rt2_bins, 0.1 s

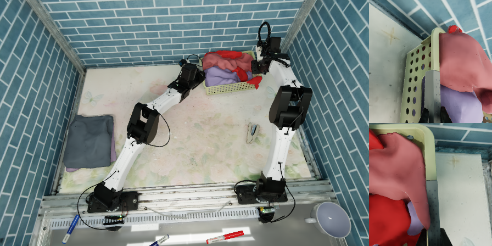R 601 -397 107, 59 -9 -81, 1 -99 12, 14. L 603 -113 80, 73 -54 -41, 2 -59 81, 13. Camera -86 6 868, 46 -1 -89, -5 -100 -1

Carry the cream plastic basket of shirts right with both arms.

0 128 128 128 128 128 128 255 128 128 128 128 128 128 255
